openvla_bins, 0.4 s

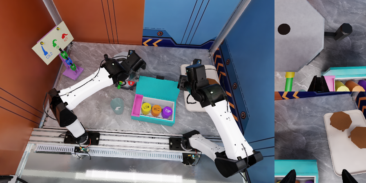R 257 -54 752, 11 -29 95, 98 17 -6, 67. L -26 -95 801, 16 -13 98, 98 14 -14, 7. Camera 913, 2 -46 -89

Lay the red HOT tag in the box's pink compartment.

128 128 128 128 128 128 189 141 164 134 123 125 131 5
